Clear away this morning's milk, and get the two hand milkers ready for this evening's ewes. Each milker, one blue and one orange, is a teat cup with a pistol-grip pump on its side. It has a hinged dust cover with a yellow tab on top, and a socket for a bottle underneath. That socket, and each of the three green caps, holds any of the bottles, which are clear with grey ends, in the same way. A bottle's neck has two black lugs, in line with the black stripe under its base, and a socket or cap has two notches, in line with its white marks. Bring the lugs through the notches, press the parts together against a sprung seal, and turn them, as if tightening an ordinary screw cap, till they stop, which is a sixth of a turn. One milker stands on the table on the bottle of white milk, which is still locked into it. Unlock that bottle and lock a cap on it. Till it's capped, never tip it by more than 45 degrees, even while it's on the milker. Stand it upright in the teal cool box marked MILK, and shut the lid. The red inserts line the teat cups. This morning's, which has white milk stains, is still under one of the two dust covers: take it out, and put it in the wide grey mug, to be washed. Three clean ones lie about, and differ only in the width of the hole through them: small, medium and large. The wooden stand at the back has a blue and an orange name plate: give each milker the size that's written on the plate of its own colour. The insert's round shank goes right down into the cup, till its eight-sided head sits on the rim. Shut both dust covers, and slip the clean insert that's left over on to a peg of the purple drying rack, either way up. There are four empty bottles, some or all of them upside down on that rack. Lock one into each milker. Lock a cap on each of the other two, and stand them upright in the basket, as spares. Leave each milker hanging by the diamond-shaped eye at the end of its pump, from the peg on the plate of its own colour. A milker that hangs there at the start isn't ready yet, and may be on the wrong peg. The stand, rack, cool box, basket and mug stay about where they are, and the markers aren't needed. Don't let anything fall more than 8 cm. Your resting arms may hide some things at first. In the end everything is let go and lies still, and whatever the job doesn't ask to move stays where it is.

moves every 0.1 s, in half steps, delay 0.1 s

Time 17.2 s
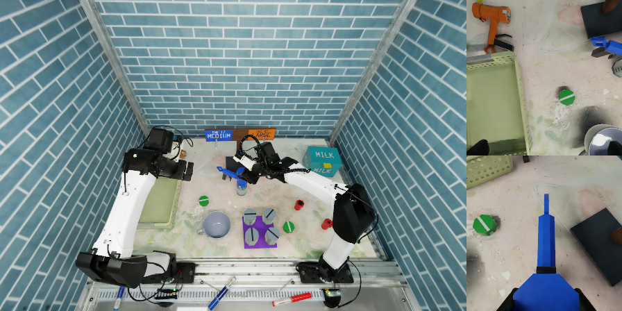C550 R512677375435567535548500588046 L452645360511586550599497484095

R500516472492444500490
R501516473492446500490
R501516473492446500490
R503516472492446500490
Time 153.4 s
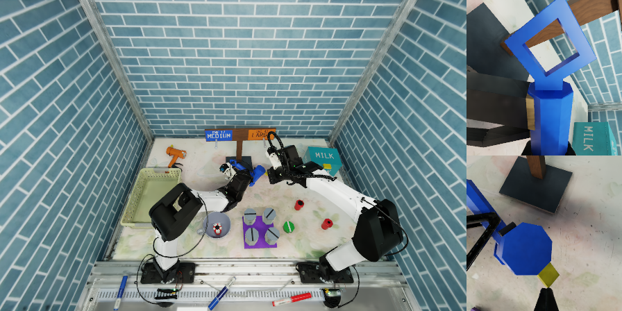C550 R543678376465576555590511542000 L519688387528535589548414518023

R506470508507502501500 L497508497
R504468510507502501500 L497508497
R504468510507502501500 L497508497
R501472510507502501500 L500504497
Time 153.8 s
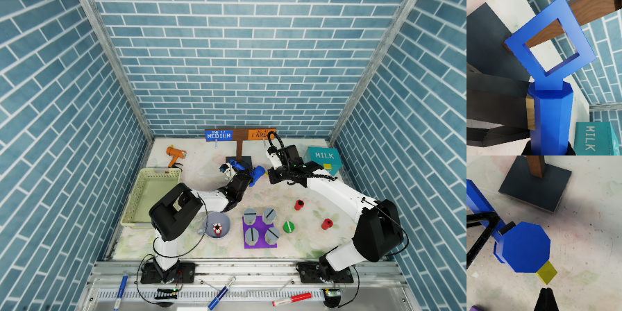C550 R544678376465576555590511542000 L519688387528536589549415519023

R501480507
R503494503
hold
R503502503
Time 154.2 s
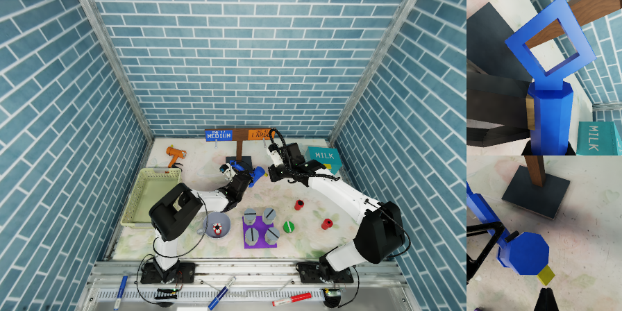C550 R543674377464574557590511542000 L519689386528537589550416520023

hold
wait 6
R504500482499498499514 L492490503499498501490
R506498463496496499507 L483482503496498504490
R513494434494494494520 L480456503496498504490
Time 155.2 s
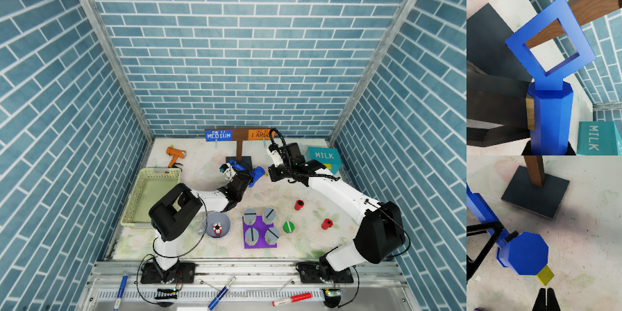C550 R544674377464574557590511542005 L519688386528537589550416520023

R517496409493492493514 L480438500497498506490
R520508404490492490510 L482436501497498506490
R517526398486488486518 L493440496496500504490
R516540400483486483518 L501452493496502504490
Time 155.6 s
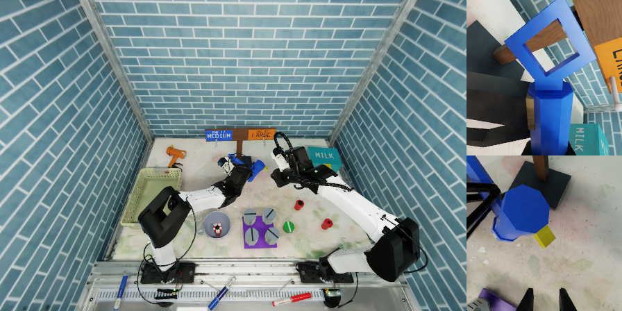C550 R546669367464574557589509544026 L517675387527535589549415519023

R516550397482484479510 L504460490493502504490
R513558397479480476519 L508474492494502503490
R511564398477478475519 L508484494
R510564411477480475510 L507496496496502501490
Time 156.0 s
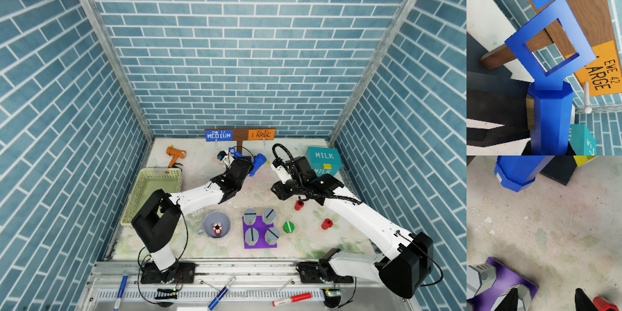C550 R548672353465579550586505552053 L518666387527535590549415518023

R507566417475478475514 L506508494
R504562425475478475514 L506510494
R503560432476480476507 L506508494
R506552446480484480500 L506508494
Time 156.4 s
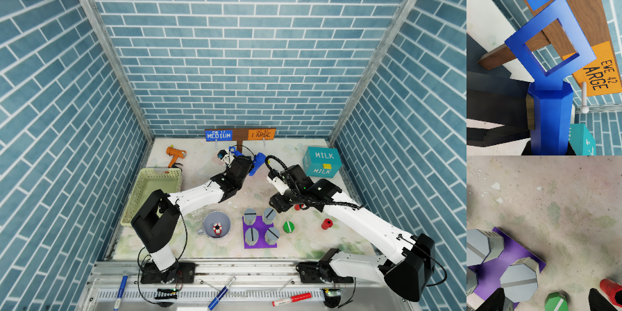C550 R547677343468586540580502560072 L518665387527536589550415519023

R504554456480486480500 L507506496
R501552459480486480500 L507506496
R497550460479486482500 L506506497
R499544462482488484500 L504504499
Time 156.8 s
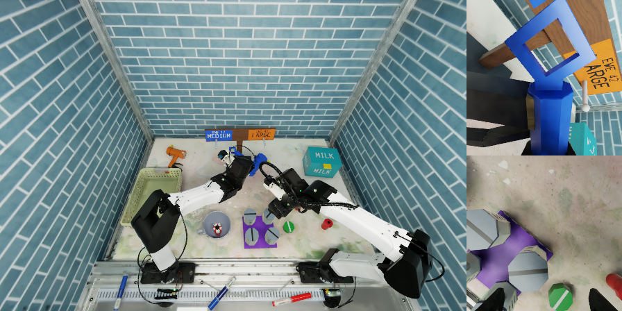C550 R546681338470590533575501566072 L518665387528536589550415519023

R500538466483490486500 L503504500
R500530472486492489500
R497530475486490489500
R494528475486490489500 L501504501
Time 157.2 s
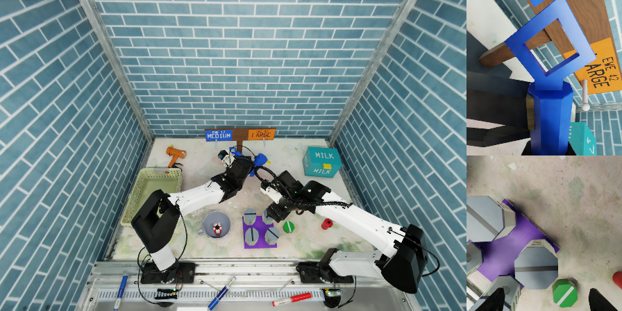C550 R545684335473592528573501569072 L518665387528536589550415519023

R493526476487490490500 L501504501
R494520480489492492500
R500516483492496494500 L500504500
R501514484492496494500 L500504500
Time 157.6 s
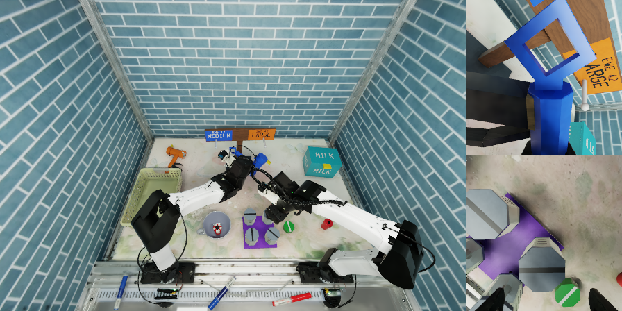C550 R544686334475594525571500571072 L518665387528536589549415519023

R501514484493496496500 L500504500
R501514484493496496500 L500504500
R501514484493498496500 L500504500
R503514486493498496500 L500504500
R503512489493498496500 L500504500
R503510492494500497500 L500504500
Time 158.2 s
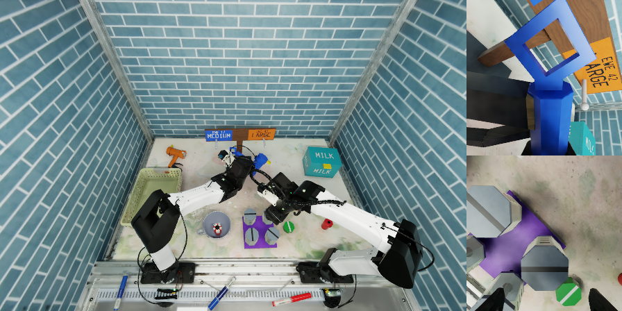C550 R544686333476594523570500572072 L518665387528536589549415519023

R501506493 L500504500
R500504494
R500502497
hold
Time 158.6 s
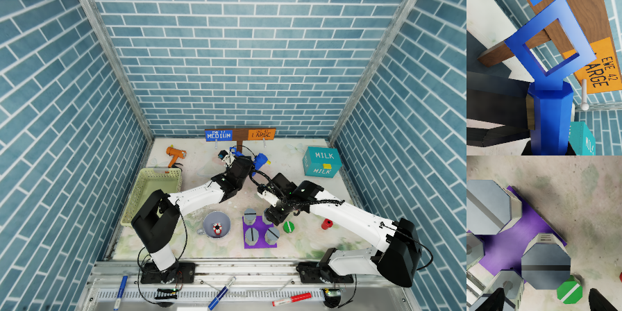C550 R544687332477595522569501572072 L518665387528536589549415519023

hold
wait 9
R497506506501502501500
R493510510501502504500
R487524516503502506500
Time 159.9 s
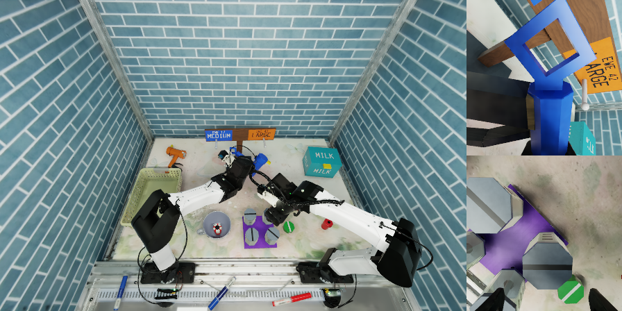C550 R544688332477595521569501572072 L518665387528536589549415519023

R482532521504502507500
R482538524504502507500
R482534524506502506500
R482526524506502506500
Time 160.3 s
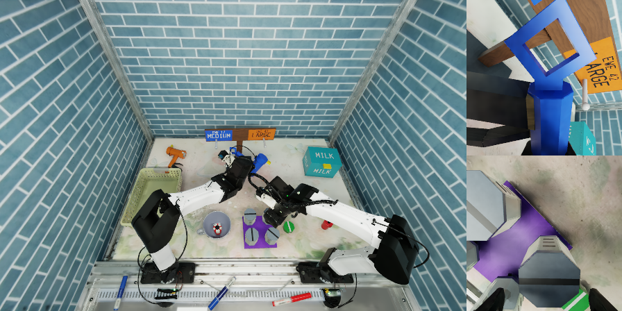C550 R544694332477595520569502572072 L518666387528536589549415519023

R483512520506502506500
R486510517506502506500
R489510514504502504500
R492516511
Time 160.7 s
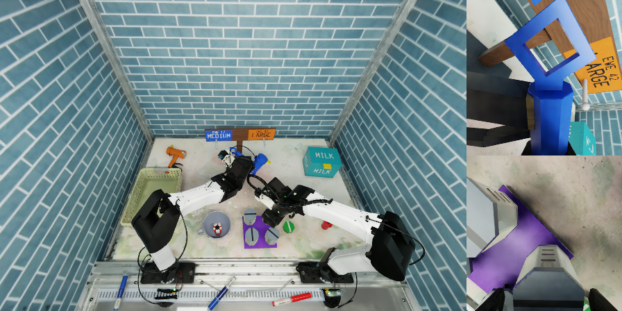C550 R543697333476595520570502572072 L518666387528536589549415519023

R493516510
R492514508501502501500
R490510507
R490506507
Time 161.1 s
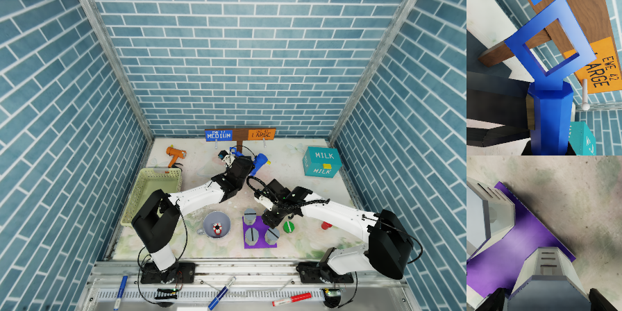C550 R543700333477595519570502572072 L518666387528536589549415519023

R492502508
R494500508
R494498508
R494498508
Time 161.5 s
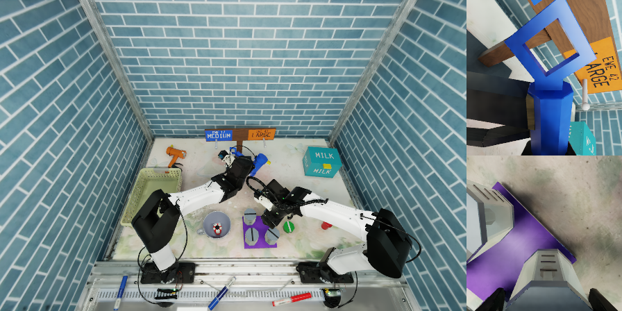C550 R543700333477595519570502571072 L518666387528536589549415519023

R494498508
R494498508
R496500504
R497500503
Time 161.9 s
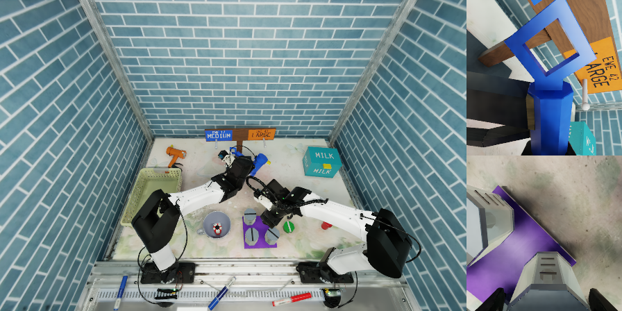C550 R542700334476595520570502571072 L518666387528536589549415519023

hold
hold
hold
R501500501500498500460
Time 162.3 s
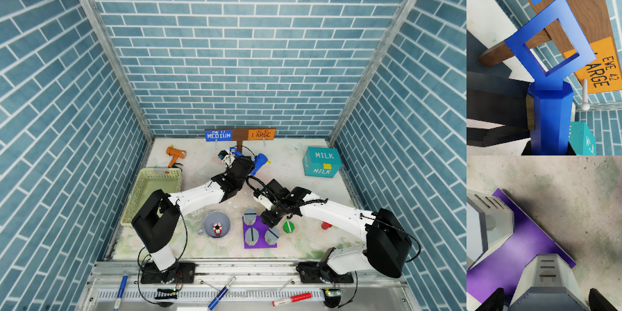C550 R542700334476595521571502571072 L518666387528536589549415519023

R501500501500498500460
R500500500500498500460
R499500499500498500460
R499500499500498500460
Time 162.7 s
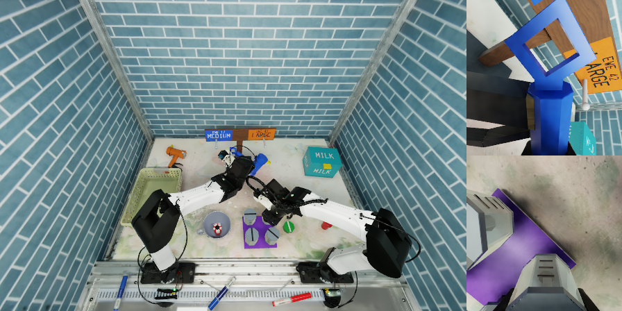C550 R542700335476595521571502571050 L518666387528536589549415519023

R500500500500498500460
hold
hold
hold
hold
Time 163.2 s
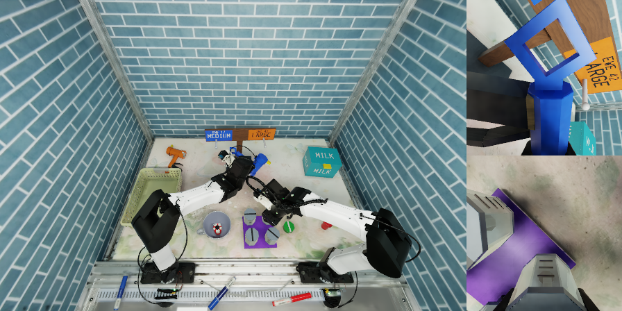C550 R542700334476595521570502571050 L518666387528536589549415519023

R506490494497500497490 L493514501489500500490
R510482490494500494490 L487524501476500501490
R511454489494500494490 L477518506463498500490
R511428489494500494490 L472502511455496497490
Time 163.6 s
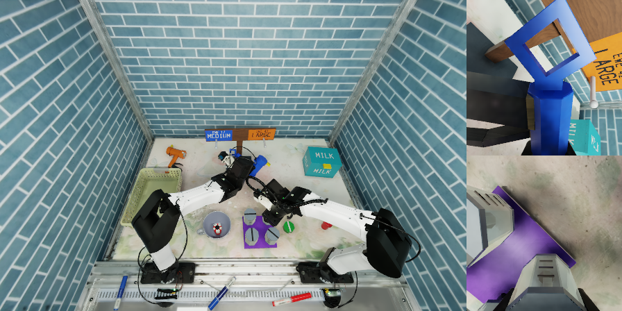C550 R542700334477595520570502571050 L518668386528542586551417524023

R508406492 L459478513452492492490
R507396493499500499490 L451470507449492489490
R508420492 L463488494458496492490
R508428492 L460498483455496492490
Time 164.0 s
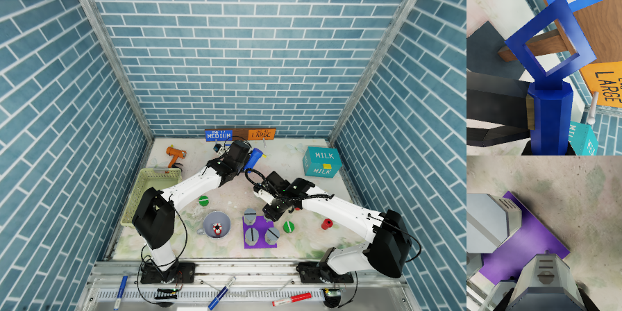C550 R542689335478596519570502571050 L513662390526556579545421541023

R508432492501500501490 L456504476450494490490
R504430501508500500490 L449496475446492486490
R504434510514498500490 L441486475446488483490
R507446510525494494490 L441494466446488483490
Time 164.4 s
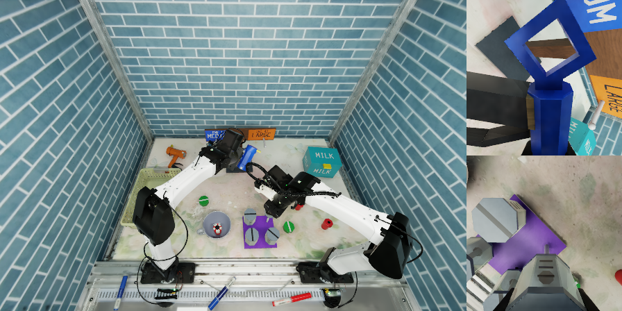C550 R542681335478596519570502572050 L507659389527569567538428558023

R506452511535488490490 L448510456443490483490
R503456508544482487490 L453528451442490484490
R504460510548480486490 L456536448441490483490
R501466513549480484490 L460540449441488483490
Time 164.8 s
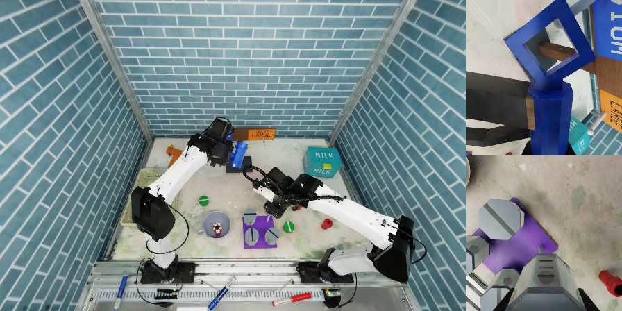C550 R541677334480594529563490577050 L498658386528580554528440575023

R500468514549480482490 L462538448441488483490
R493464518551480483490 L466542449442488484490
R490460521552480484490 L469544446442488484490
R484458521552480484490 L472550443441486483490
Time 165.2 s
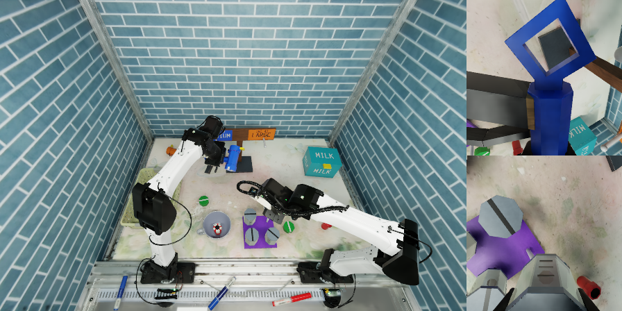C550 R540676333483589543549470581050 L492663382530588536519457589023

R480454523554480483490 L473552442441484483490
R473452524554480483490 L475552443441484483490
R469454525552480484490 L476554442441484483490
R460456525552480484490 L479552445445486487490
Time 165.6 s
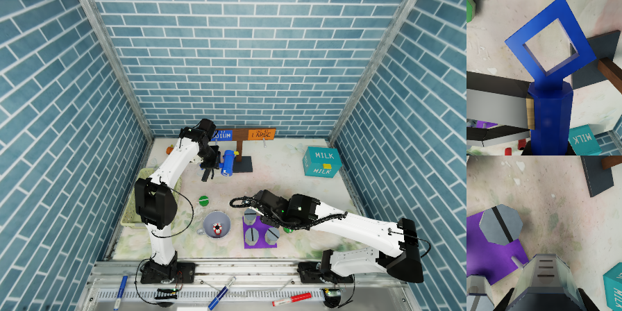C550 R536673333483580557533450580050 L487670378532593519509477597023

R455458525554480483490 L480548446449488489490
R445460524552480482490 L487536448458492492490
R441458525554482483490 L492526452465494493490
R435456525552482484490 L496518453472496494490
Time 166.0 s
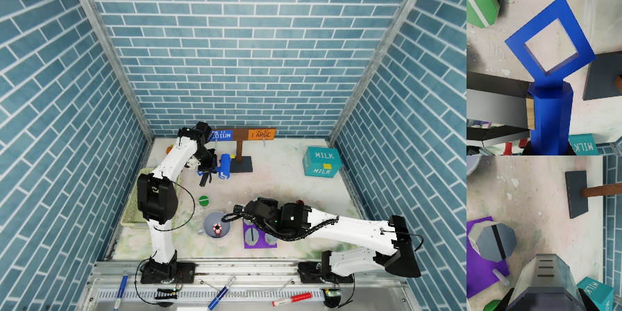C550 R528671334481570569514433572050 L484675377534594509504489599023

R432454523554482486490 L497514458475496494490
R428454521555484487490 L497514458475496494490
R426454520557484486490 L497510460477496494490
R424458520557488486490 L497510460477496494490
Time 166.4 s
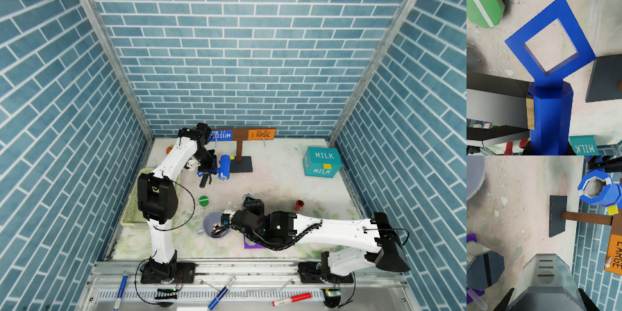C550 R517670336476558578496419559050 L484676376534594507503491600023

R425458518557490486490 L497510460477498494490
R425458518557492486490 L497506466479498496490
R428458516558494487490 L499502473484498499490
R435460517557500489490 L499502482490500499490
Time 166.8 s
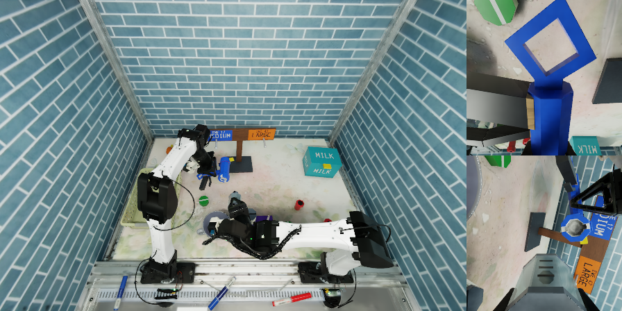C550 R505671337472543586479410539050 L484677373536593502502497600023

R442462516557504489490 L500502492
R455468520548508492490 L500502497
R469472523541510496490
R483470520533510501490
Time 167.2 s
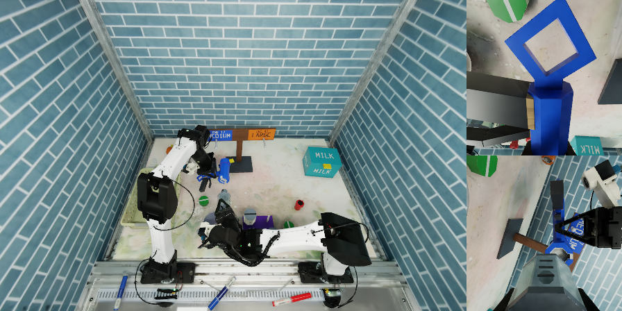C550 R495674339471528592465408517050 L484676371537593499501500600023

R496470521524512507490
R503470523517512511490
R506474523511512511490
R510480524508512511490
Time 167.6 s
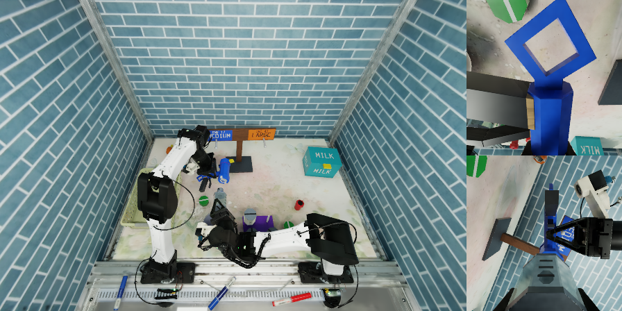C550 R491674341471520594461408508050 L484677371537593499501501600023

R513486521507512510490
R513486521507512510490
R516484521506512511490
R516482521506512511490
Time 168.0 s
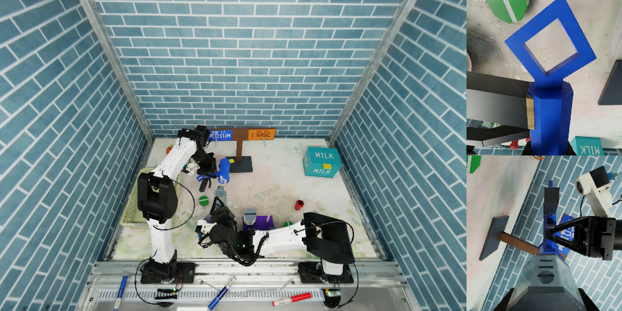C550 R492674343473518594461408506050 L484677371537593499501501600023

R514480517506510511490
R511482511504510510490
R511484508503508511490
R510484507503508511490
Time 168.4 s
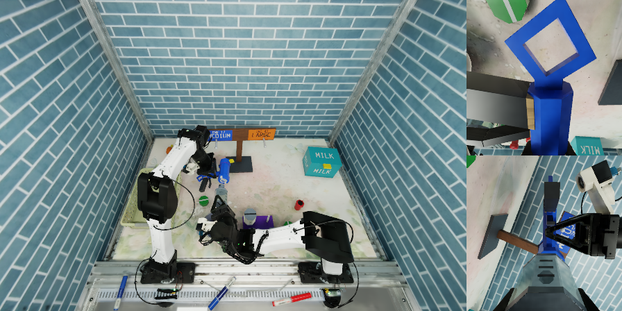C550 R492674345474517595461408506050 L484677371537593499502501600023

R510484507503508511490
R510484507503508511490
R508486506503506508490
R506490503501504507490
